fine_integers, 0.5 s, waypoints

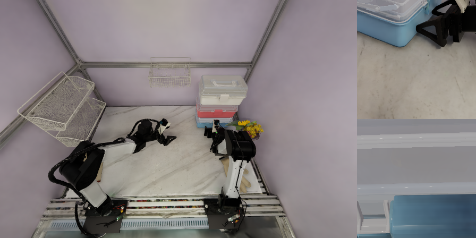R 493 -329 27, 95 2 -31, 2 -100 0, 91. L 377 -24 141, 43 -83 -36, -88 -47 4, 90. Camera -55 -61 801, 63 -1 -77, -1 -100 1
49331,-32903,2726,-25308,-188,-18388,9121,37706,-2361,14128,18937,-10966,12614,8950

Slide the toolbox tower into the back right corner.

53598,-32845,3049,-25221,46,-18695,9189,39236,275,15830,19744,-10262,13506,9097
